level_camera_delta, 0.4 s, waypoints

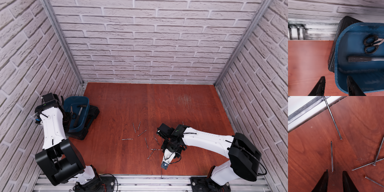R 165 838 249, -7 99 -9, -88 -2 48, 22. L -410 721 354, -21 97 13, -2 -13 99, 35. Camera 887, 2 78 63, 100 -3 0

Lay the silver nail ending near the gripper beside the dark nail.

R504508490497498498499 L500500500500500500501
